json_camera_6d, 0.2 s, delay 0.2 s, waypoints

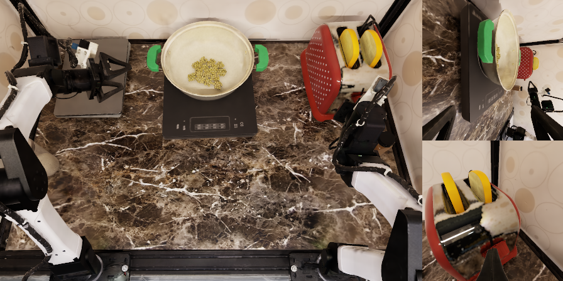R 398 -112 774, 46 -68 58, 88 44 -18, 0. L -242 -170 804, 81 -18 56, 47 -37 -80, 92. Camera 847, -1 -40 -92
{"right": {"position": [0.398, -0.112, 0.774], "rotation": [0.127, -0.590, -0.798, 0.881, 0.436, -0.182], "gripper": 0.000}, "left": {"position": [-0.242, -0.170, 0.804], "rotation": [-0.354, -0.910, 0.216, 0.469, -0.373, -0.801], "gripper": 0.092}}

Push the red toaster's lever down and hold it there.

{"right": {"position": [0.408, -0.108, 0.781], "rotation": [0.134, -0.593, -0.794, 0.855, 0.474, -0.210], "gripper": 0.000}, "left": {"position": [-0.242, -0.170, 0.804], "rotation": [-0.358, -0.910, 0.211, 0.469, -0.371, -0.801], "gripper": 0.093}}
